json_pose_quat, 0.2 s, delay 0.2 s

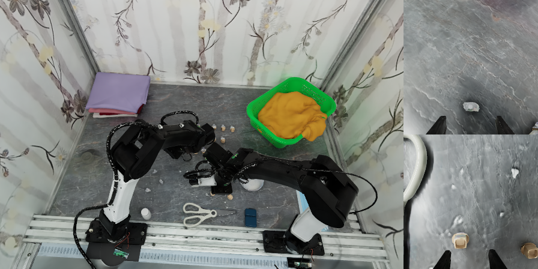R 174 -27 43, 2 26 -97, 99 14 6, 38. L 347 167 45, 38 61 -69, 86 -51 2, 43. Camera -155 18 877, 56 1 -83, 5 -100 2
{"right": {"position": [0.174, -0.027, 0.043], "rotation": [0.075, -0.647, -0.751, -0.105], "gripper": 0.038}, "left": {"position": [0.347, 0.167, 0.045], "rotation": [0.187, -0.798, -0.458, -0.345], "gripper": 0.043}}

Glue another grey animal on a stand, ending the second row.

{"right": {"position": [0.163, -0.029, 0.047], "rotation": [0.097, -0.635, -0.762, -0.082]}, "left": {"position": [0.347, 0.168, 0.045], "rotation": [0.189, -0.798, -0.457, -0.345], "gripper": 0.044}}
